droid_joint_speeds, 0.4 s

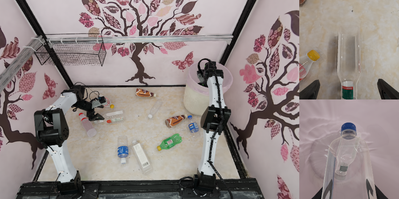R joints -11 142 149 -74 6 -25, 544 -431 168, 37 -18 -91, 17 -95 25, 51. L joints 5 120 95 -61 38 82, 425 245 105, 12 -59 -80, -98 -22 1, 89. Camera -115 -58 887, 63 -1 -77, -2 -100 -1

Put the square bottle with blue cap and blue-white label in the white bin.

[0.00, 0.02, -0.05, 0.04, -0.02, 0.08, 0.57, 0.00, 0.00, 0.00, 0.00, 0.00, 0.00, 0.00]
